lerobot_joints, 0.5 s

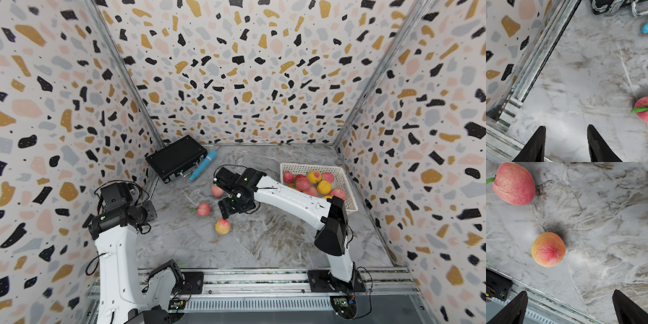R joints 59 120 115 -73 -4 36, 222 87 147, 5 19 -98, 41 -90 -15, 85. L joints 30 55 53 -59 0 0, 199 421 175, 42 24 -87, 51 -86 1, 40. Camera -57 65 790, 64 -2 -77, -1 -100 2
{"right_j1.pos": 59.3, "right_j2.pos": 120.5, "right_j3.pos": 114.8, "right_j4.pos": -73.4, "right_j5.pos": -3.7, "right_j6.pos": 35.8, "right_grip.pos": 90, "left_j1.pos": 29.8, "left_j2.pos": 54.9, "left_j3.pos": 53.3, "left_j4.pos": -59.4, "left_j5.pos": -0.4, "left_j6.pos": -0.2, "left_grip.pos": 42}

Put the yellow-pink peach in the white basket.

{"right_j1.pos": 63.5, "right_j2.pos": 128.2, "right_j3.pos": 122.7, "right_j4.pos": -76.0, "right_j5.pos": -1.1, "right_j6.pos": 42.2, "right_grip.pos": 90, "left_j1.pos": 29.8, "left_j2.pos": 54.9, "left_j3.pos": 53.3, "left_j4.pos": -59.4, "left_j5.pos": -0.4, "left_j6.pos": -0.2, "left_grip.pos": 42}
